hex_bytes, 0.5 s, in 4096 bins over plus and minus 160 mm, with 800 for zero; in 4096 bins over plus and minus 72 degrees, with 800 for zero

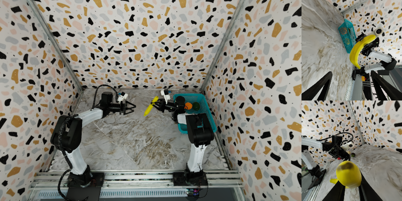R 24 685 540, -97 -3 24, 20 44 88, 25. L -110 714 508, 96 24 12, 26 -93 -27, 87. Camera 899, 1 78 63, 100 -1 0

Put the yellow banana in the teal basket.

7D382C51967F7508F6FFF80E5CA2A7A3E8C16EB001
